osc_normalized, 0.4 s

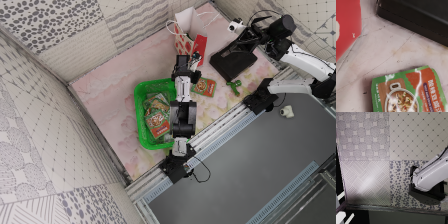R 198 -91 437, 16 97 17, -5 18 -98, 40. L 303 -46 118, 5 -72 -70, -90 -33 27, 43. Camera -15 389 1033, 24 -19 -95, -59 -81 1

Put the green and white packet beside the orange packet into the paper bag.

[-0.001, -0.001, 0.002, 0.000, 0.000, 0.000, 0.11, 0.065, -0.125, -0.378, 0.000, 0.000, 0.000, 0.01]
